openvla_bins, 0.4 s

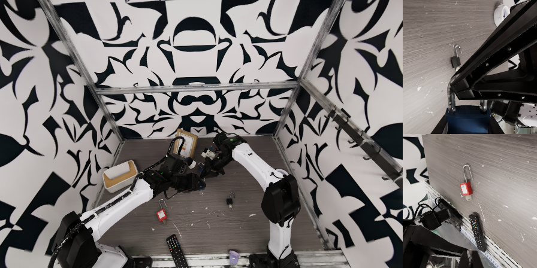R 6 197 738, -68 66 34, 70 42 59, 5. L -4 234 709, 75 35 56, 66 -39 -65, 37. Camera 877, -2 -70 -72

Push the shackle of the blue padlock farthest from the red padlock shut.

128 129 127 128 130 125 0 129 127 128 128 125 130 0
